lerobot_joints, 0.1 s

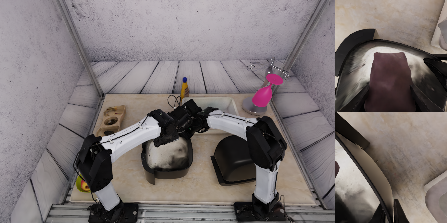R joints 39 110 82 -37 -11 -12, 340 4 101, 21 41 -89, 80 -59 -8, 9. L joints -48 95 81 -65 -20 -65, 275 89 170, 39 9 -92, 31 -95 4, 53. Camera -176 53 880, 65 2 -76, 0 -100 -3
{"right_j1.pos": 38.6, "right_j2.pos": 110.3, "right_j3.pos": 81.6, "right_j4.pos": -36.7, "right_j5.pos": -11.0, "right_j6.pos": -12.2, "right_grip.pos": 11, "left_j1.pos": -47.6, "left_j2.pos": 95.0, "left_j3.pos": 81.3, "left_j4.pos": -64.6, "left_j5.pos": -19.8, "left_j6.pos": -64.6, "left_grip.pos": 62}

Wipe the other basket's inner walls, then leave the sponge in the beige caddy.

{"right_j1.pos": 38.5, "right_j2.pos": 110.4, "right_j3.pos": 81.8, "right_j4.pos": -37.4, "right_j5.pos": -11.3, "right_j6.pos": -12.5, "right_grip.pos": 0, "left_j1.pos": -45.3, "left_j2.pos": 96.2, "left_j3.pos": 82.0, "left_j4.pos": -60.9, "left_j5.pos": -19.3, "left_j6.pos": -61.3, "left_grip.pos": 15}
